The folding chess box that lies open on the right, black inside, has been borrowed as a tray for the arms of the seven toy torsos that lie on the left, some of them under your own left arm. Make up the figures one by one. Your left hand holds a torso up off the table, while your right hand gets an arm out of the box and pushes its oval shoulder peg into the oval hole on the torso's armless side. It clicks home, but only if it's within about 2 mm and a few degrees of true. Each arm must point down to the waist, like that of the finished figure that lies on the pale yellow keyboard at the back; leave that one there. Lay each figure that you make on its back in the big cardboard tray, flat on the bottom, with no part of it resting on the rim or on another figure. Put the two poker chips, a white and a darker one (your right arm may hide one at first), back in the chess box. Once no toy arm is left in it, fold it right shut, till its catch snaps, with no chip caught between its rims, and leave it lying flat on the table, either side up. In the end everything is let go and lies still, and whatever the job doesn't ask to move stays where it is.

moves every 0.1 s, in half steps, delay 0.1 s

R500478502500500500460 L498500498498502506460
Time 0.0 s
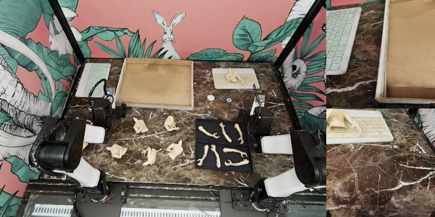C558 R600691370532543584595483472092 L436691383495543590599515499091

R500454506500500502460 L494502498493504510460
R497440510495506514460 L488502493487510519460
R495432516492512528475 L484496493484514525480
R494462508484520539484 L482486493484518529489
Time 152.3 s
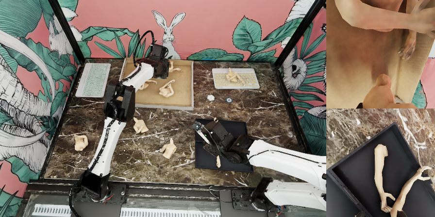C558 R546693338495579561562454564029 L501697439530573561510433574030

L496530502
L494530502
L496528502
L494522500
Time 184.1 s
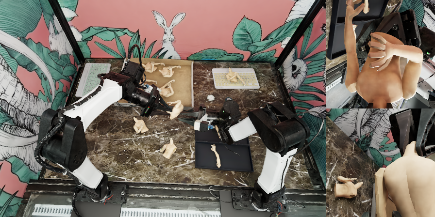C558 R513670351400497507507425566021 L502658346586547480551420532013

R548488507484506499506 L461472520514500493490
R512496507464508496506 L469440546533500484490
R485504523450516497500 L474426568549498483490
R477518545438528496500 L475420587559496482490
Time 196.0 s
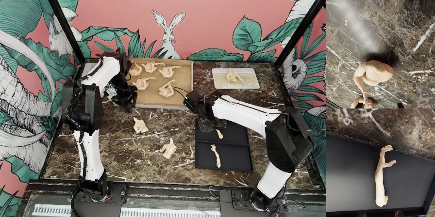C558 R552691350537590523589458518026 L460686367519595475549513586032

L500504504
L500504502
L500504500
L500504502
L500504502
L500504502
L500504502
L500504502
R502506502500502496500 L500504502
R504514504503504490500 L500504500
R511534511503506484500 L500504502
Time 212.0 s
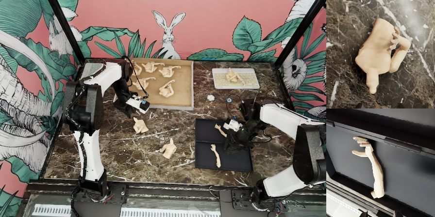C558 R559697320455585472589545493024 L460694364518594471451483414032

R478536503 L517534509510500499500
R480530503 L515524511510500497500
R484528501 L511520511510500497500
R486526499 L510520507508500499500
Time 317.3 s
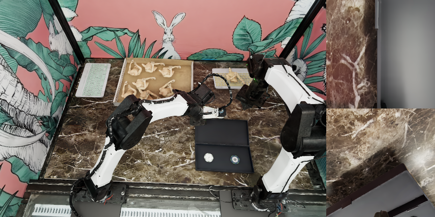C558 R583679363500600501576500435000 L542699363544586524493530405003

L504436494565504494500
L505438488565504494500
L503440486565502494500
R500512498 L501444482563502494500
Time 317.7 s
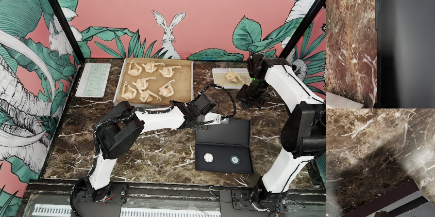C558 R583679363500600501576500435000 L542691360546575547493556418003

R500522496 L501448480563502494500
R499530484 L501454480559502494500
R497528480 L499460482552500495500
R497518480 L499468486544500497500
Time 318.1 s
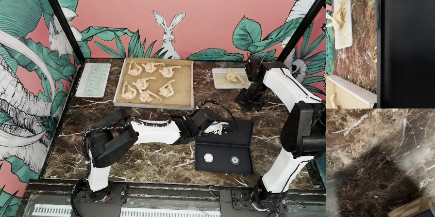C558 R583685361500600497576498435000 L542685355549558565494577436003

R496498494510500501500 L499474492532500498500
R496482498514500501500 L496478494528500498500
R494480498514500501500 L495482492526500498500
R495484490510500501500 L493482492524498498500
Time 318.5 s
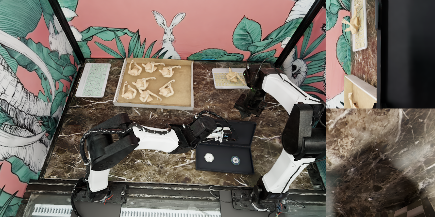C558 R583688357500600496576497435000 L543682352550547572495585448003

R495484490510500501500 L493482492524498498500
R495484490510500501500 L493484492522498499500
R495484488508500501500 L493484492522498499500
R495482492508500501500 L492488496518498499500
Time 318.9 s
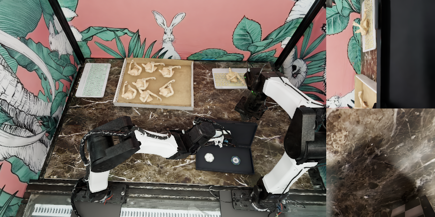C558 R583689354500600496576497435000 L543680350551540576495590456003

R494482500508500501500 L492490499514498499500
R496484502508500501500 L494492504510498499500
R496482504508500501500 L494494504508498501500
R496484504508500501500 L494494506506498500500
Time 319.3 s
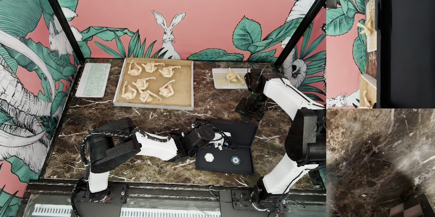C558 R583689354500600497576498435000 L543680349551537578495591460003

R496482504508500501500 L494494506506498500500
R496484502508500501500 L494494506506498500500
R496490502 L494496506
R496498500 L496496504
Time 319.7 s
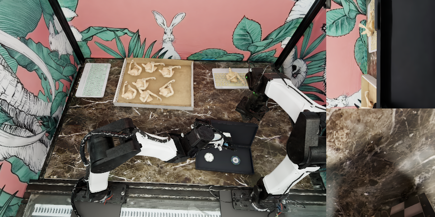C558 R583687354500600500576500435000 L543679349551535578495592462003

L496496504
L498498502
L498498502
L498498502
L498498502
L498498502
hold
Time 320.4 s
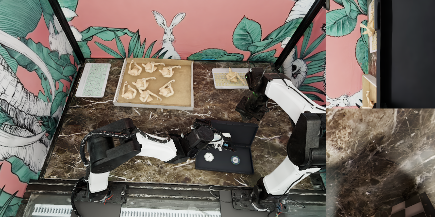C558 R582686354500600501576501435000 L543679349551535579495593462003

hold
hold
hold
R500500498 L500498502500500498538
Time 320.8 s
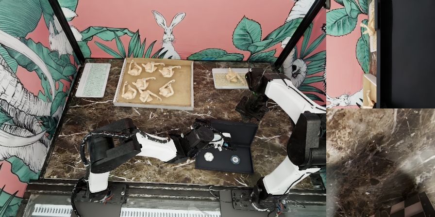C558 R582686354500600501576500435000 L543679349551534579495593463003

R500500494 L500500502500500498538
R499496482 L500490472498502498522
R498490468 L500480440496506496500
R497482456 L497470416496506494500
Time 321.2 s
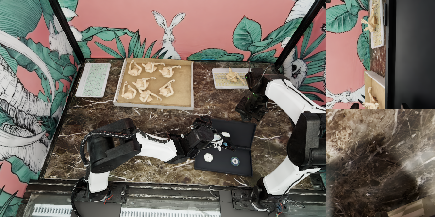C558 R582687353500600501576501435000 L541680349548534581494593464040

R496480466 L501464426495506492500
R497480454 L498470432495506490500
R496480440 L494490434495504490500
R495482422 L490508429486506493500
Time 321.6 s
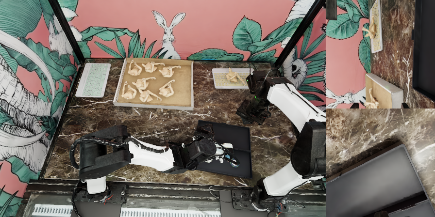C558 R581685348500600502576501436000 L541676337551534579493593465040

R493480417 L495514424480508493500
R493488419 L498514432473508490500
R495496424 L494520439471506490500
R496502434 L494536441466506492500
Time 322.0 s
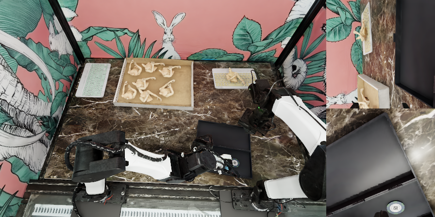C558 R580683336500600503577502436000 L540680328554538575493591459040

R498506442 L496548442464510494500
R497508454 L500556444462510492500
R498508462 L503560448462512492500
R494502464 L505564454464510492500
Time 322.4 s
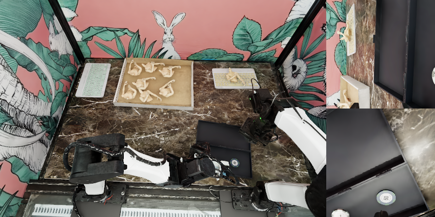C558 R579684328500600502577501436000 L538686322555546569493585448040

R488498463 L507570458468510496500
R480494463 L507562452476508496500
R476496464 L508548444482506495500
R476502468496504500500 L505522428480506493500
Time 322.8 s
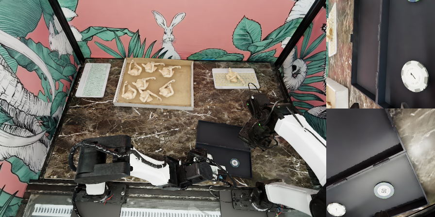C558 R577684323499600503577502437000 L537695317556553564492580440040

R478506473494506500500 L501506428478504493500
R483506477494506500500 L494500437478500495500
R489504481496506500500 L480488461478498497500
R495504486 L477476477480498497500
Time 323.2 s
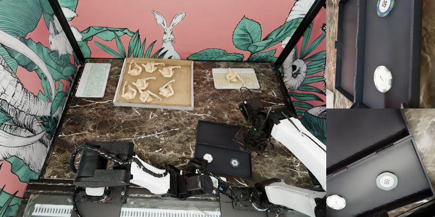C558 R572685320499600501577502437000 L537698308558557558491576435040

R497502488 L475472486480498497500
R499502492 L477480485480502499500
R498502494 L477492483480504503500
R498502494 L479498483482504503500
